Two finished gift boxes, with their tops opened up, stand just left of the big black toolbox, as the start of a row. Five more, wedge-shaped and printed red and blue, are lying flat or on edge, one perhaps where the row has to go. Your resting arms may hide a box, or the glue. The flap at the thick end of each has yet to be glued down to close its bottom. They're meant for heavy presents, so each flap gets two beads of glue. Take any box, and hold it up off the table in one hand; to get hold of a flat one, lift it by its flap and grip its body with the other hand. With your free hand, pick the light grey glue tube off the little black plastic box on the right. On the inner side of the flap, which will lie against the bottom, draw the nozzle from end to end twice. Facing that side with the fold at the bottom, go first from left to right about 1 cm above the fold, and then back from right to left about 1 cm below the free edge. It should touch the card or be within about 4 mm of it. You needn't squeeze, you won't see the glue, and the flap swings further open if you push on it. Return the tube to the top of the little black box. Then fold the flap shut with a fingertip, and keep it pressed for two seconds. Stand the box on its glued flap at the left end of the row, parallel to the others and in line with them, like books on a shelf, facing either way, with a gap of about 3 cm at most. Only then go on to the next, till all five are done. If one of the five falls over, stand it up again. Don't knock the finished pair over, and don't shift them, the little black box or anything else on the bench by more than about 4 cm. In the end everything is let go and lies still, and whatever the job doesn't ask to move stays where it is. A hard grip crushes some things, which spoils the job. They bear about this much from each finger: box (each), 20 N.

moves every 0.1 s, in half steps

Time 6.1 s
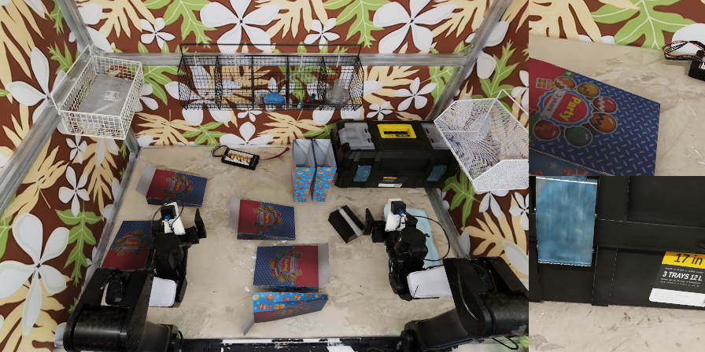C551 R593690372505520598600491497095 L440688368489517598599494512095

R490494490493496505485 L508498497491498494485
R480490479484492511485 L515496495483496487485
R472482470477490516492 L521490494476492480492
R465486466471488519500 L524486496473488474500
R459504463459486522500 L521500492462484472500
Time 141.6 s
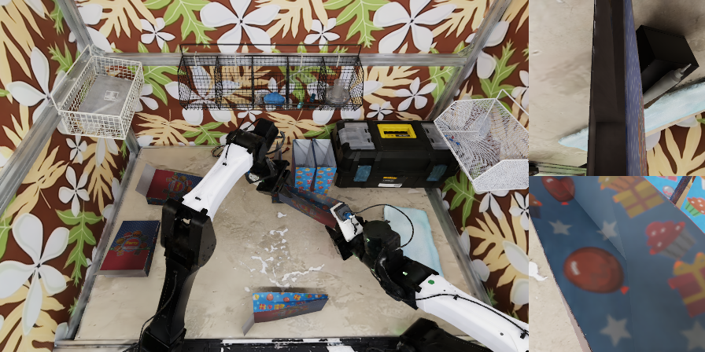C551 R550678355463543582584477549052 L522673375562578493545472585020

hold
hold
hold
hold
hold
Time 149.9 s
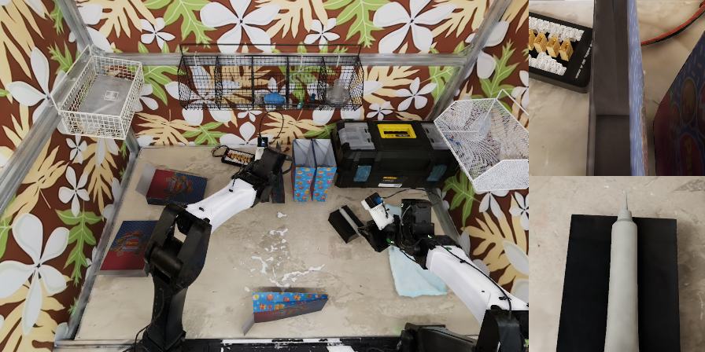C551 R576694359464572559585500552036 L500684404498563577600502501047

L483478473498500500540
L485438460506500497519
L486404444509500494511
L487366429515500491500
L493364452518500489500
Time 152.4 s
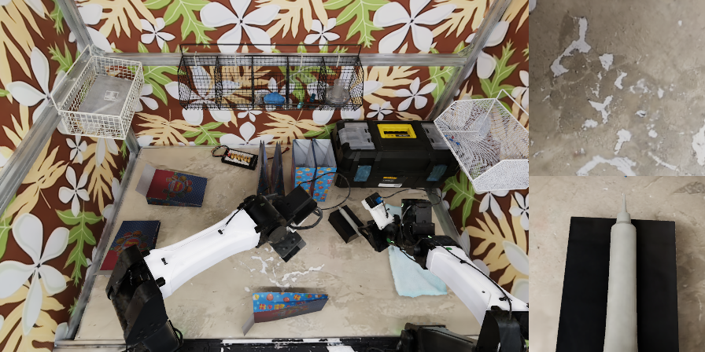C551 R576694359464572560585500552036 L513677341515593535565517426078

L528452428490534500500
L531458421488536502500
L532466419487536504500
L526470428487532504500
L528472420485534505500
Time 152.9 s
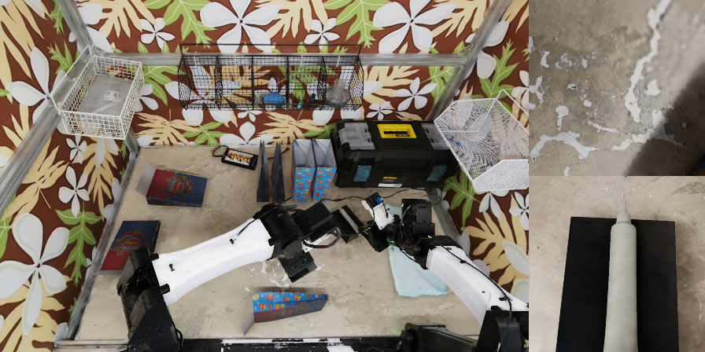C551 R576694359464572560585500552036 L520677327514596523547514413078

L528470418484536503500
L526466428486532501500
L525466424484534503500
L523466427484532503500
L520466431486530502500
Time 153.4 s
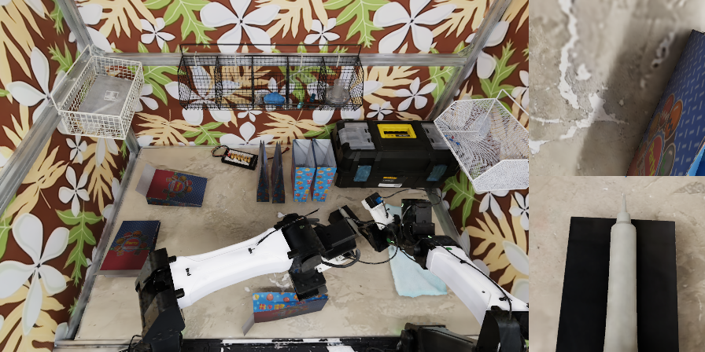C551 R576694359464572560585500552036 L525677315510599513530509405078

L512468445488524500500
L508466454489522498500
L507464460489520498500
L509464460491518496500
L509464462491518496500
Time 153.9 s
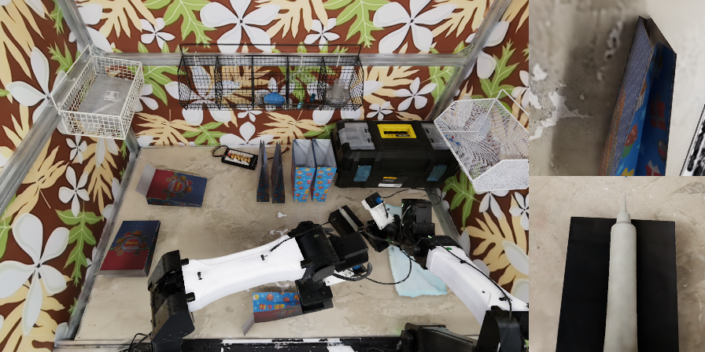C551 R576694359464572560585500552036 L528678308506600507519505402078

L508464464491516496500
L507462468491514496500
L507464470493514495500
L505464469493514495500
L505464471493512493500
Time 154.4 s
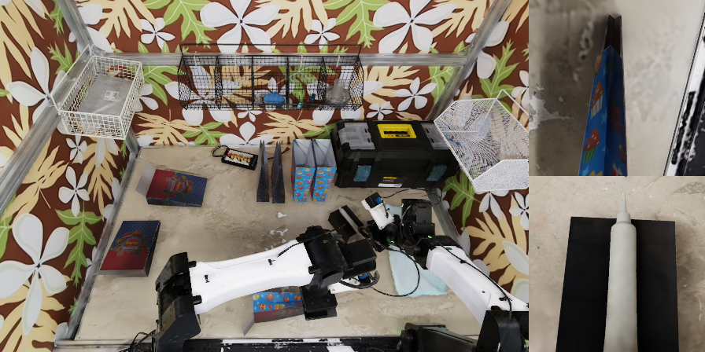C551 R576694359464572560585500552036 L529678304504600504513503401078

L502464477493510493500
L501464484494508491500
L502464487496506491500
L502464487496506491500
L502464487496506491500
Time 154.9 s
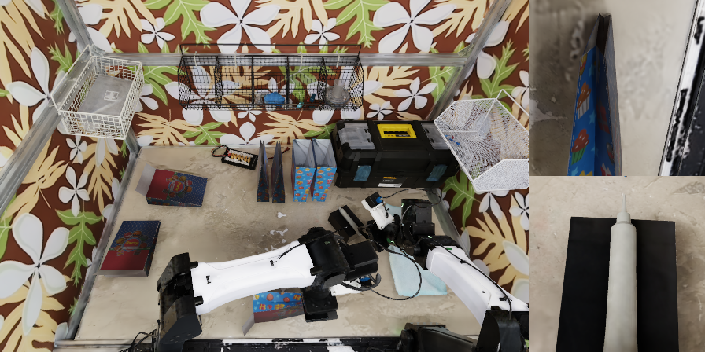C551 R576694359464572560585500552036 L529678303504600502512502401078

L502464487496506491500
L500468490497504492500
L499474492497504494500
L497480494
L497484496
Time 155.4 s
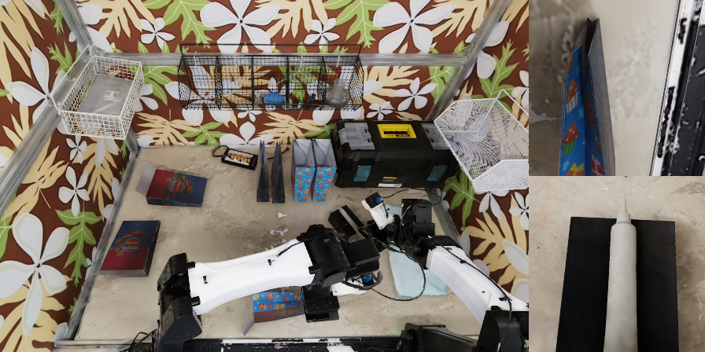C551 R576694359464572560585500552036 L530675302505600500510499400078

L498488498
L498490500
L500492502
hold
hold
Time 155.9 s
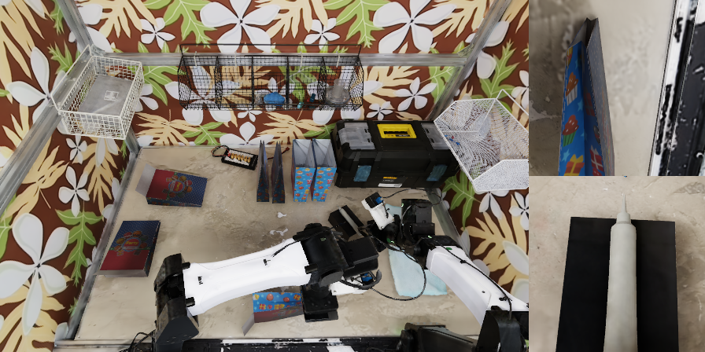C551 R576694359464572560585500552036 L529673301507600500509499400078

hold
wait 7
R486510525 L496532511500498510495
R473518552 L491560520500498520495
R467526567500504500500 L488578524501498528500
R471534556 L484598525500498533500
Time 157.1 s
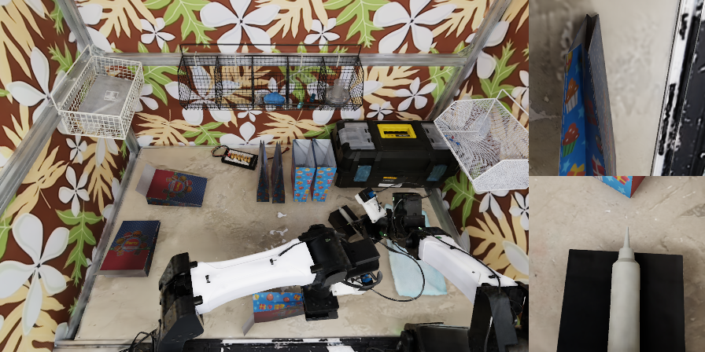C551 R572696366462572559585502553036 L529678302502600499509499400073

R485532541502508500500 L480600524500498533500
R494530534504508499500 L482588522501500526500
R496526525502506498500 L487566519501500518500
R497526515 L491558516503500516500
R497528509 L490554512502500514500
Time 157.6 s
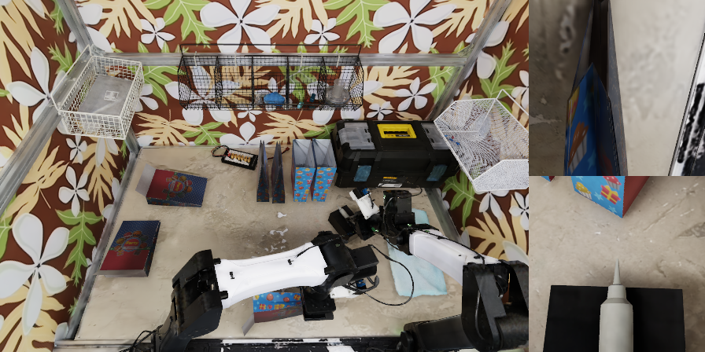C551 R570699371463570561586501551036 L528688304492600499509500400073

R499528504 L490554510501498514500
R500532502 L487554508501498514500
R502534498 L487550508501498514500
R501536494495502497500 L487548508500498512500
R501538492495502497500 L487548508500498512500
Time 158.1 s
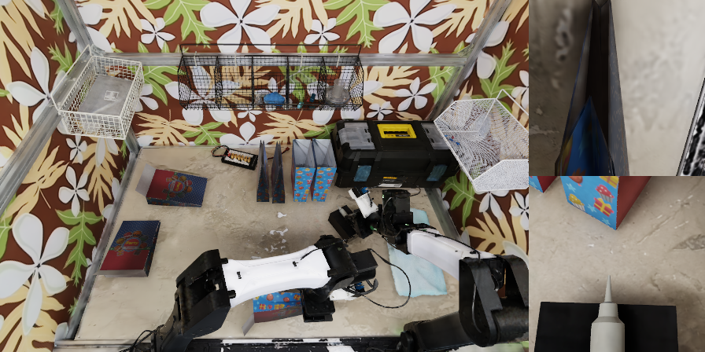C551 R570700373463568563586500551036 L528693304490599499509500400073

R500540490493502495500 L487548508501498514500
R502542487491502496500 L487542508500498512500
R501538486491502496500 L485538509502498512500
R501534486491502496500 L485532509502498512500
R501534486491502496500 L485528509502498510500
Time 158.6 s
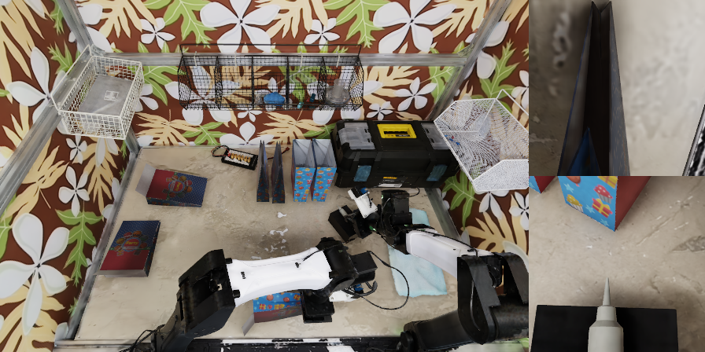C551 R569701373463568563586500551036 L528695305488599499509500400073

R501534486491502496500 L485526507502498510500
R501532486493502497500 L485526507500498510500
R502520489 L487524506500498510500
R502506498 L493516505501498506500
L494508503
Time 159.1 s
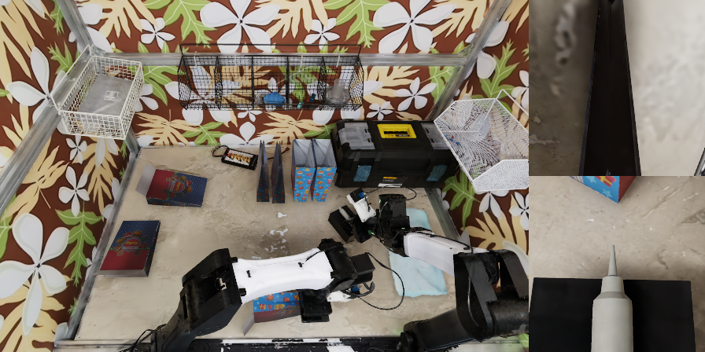C551 R570705371465571561587500550036 L526699306484599499510501400073

hold
hold
hold
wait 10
L500498498500500500460
L500498498500500500460
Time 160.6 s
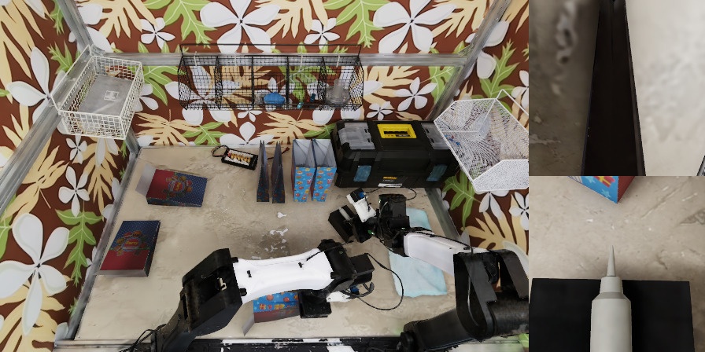C551 R570705371465571561587500550036 L526699306484599499510501400044

L500498498500500500475
hold
hold
hold
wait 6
R500500500500498500495 L500498500500500500495
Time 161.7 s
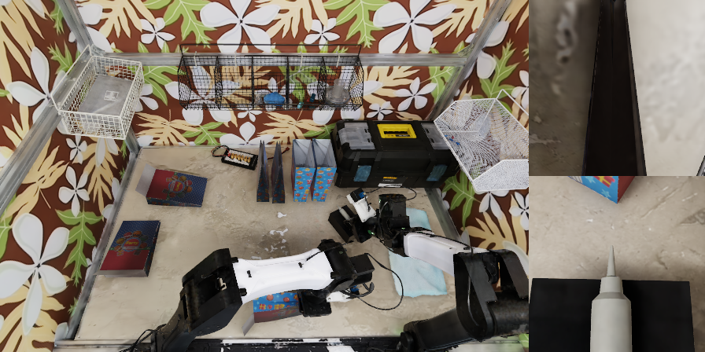C551 R570705371465571561587500550035 L526699306484599499510501400029

R500500500500498500495 L500498500500500500495
R500500500500500500494 L500498500500500500494
R500500500500500500494 L500498500500500500494
R500500500500500500494 L500498500500500500495
R500500500500500500494 L500498500500500500495
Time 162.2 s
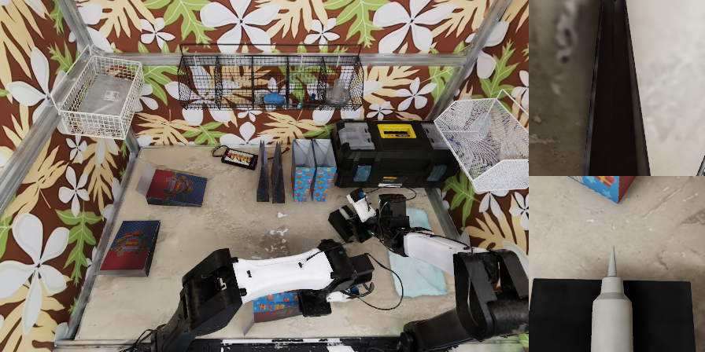C551 R570705371465571561587500550024 L526699306484599499510501400026

R500500500500500500494 L500498500500500500507
R500500500500500500494
R500500500500500500494
R500500500500500500494
R500500500500500500494
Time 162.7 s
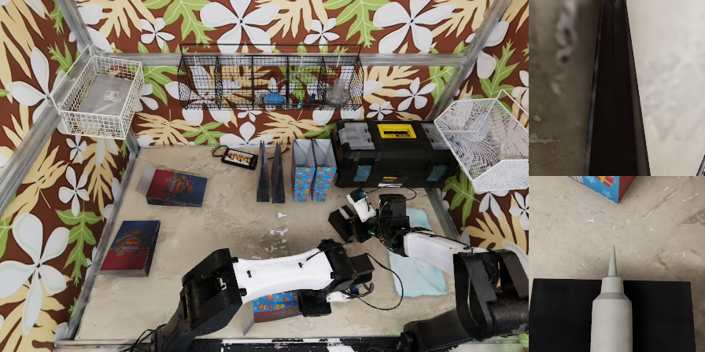C551 R570705371465571561587500550017 L526699306484599499510501400026

R500500500500500500495
R500500500500500500495
R500480500500500500507 L502478502
R500460500 L502460502
R500450498 L478450512499496496500
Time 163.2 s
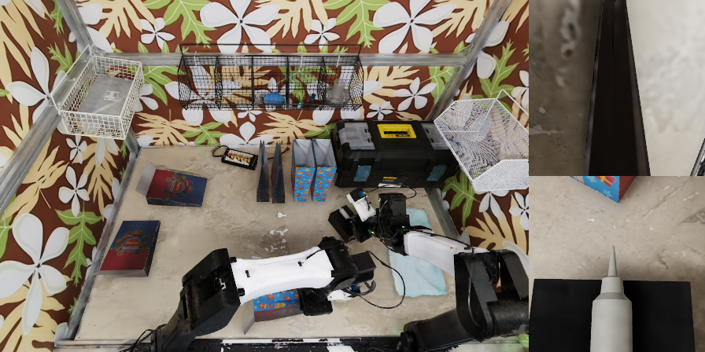C551 R570703372465572560587501550017 L526695306484599500510501400026

R500442498504498501500 L451452523499494496500
R499450494 L434462528500492498500
R498464490504498501500 L425470534500490498500
R500472488506498499500 L423482536500490498500
R498472488508498501500 L421488536500490498500
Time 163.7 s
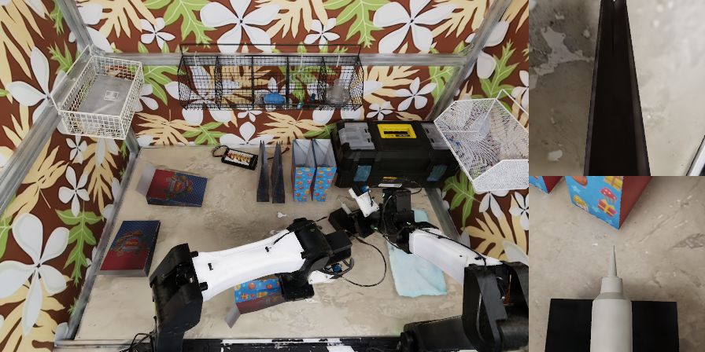C551 R569697372464569562586500550017 L514686312488599499519501402026

R498478488506498501500 L442492529500494498500
R497482484506496501500 L446490530501490496500
R497486482504496499500 L443492533501488496500
R496486480506496499500 L428490539501482494500
R499488482506496499500 L445492534501488494500
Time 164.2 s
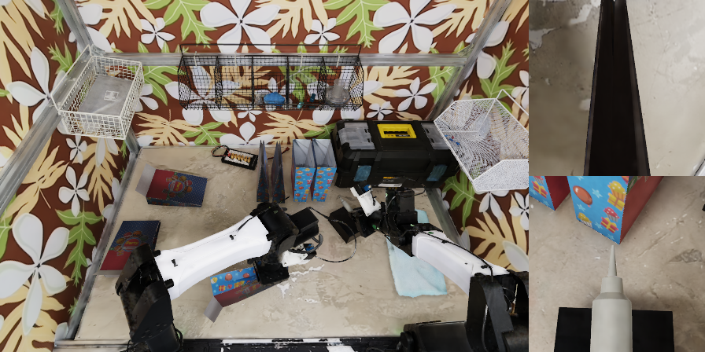C551 R569693371463567565586498551017 L500682319492600499532502405026

R496488478506496501500 L449492532503484493500
R496486478508496501500 L447494534503478493500
R496484480508496501500 L445498534501476494500
R494480479512496500500 L444494540503468491500
R492478479514494501500 L448494540502464489500
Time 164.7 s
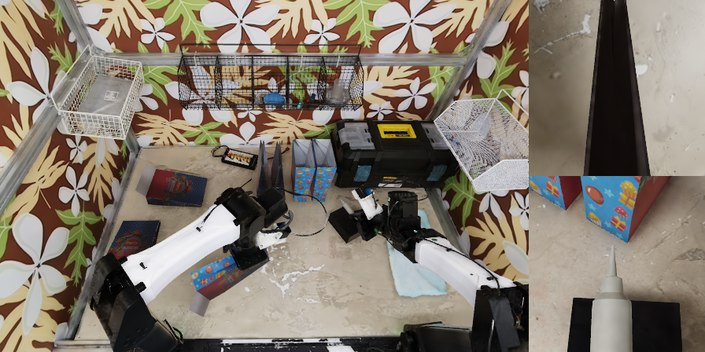C551 R569692368462565566585498552017 L488678326496600502548503413026

R491476475514494501500 L454498537502458489500
R492474477516494501500 L462502537500452490500
R492472477518494501500 L475504533500450490500
R491474475518494501500 L486508533500448488500
R491476475516494501500 L494508534500446488500
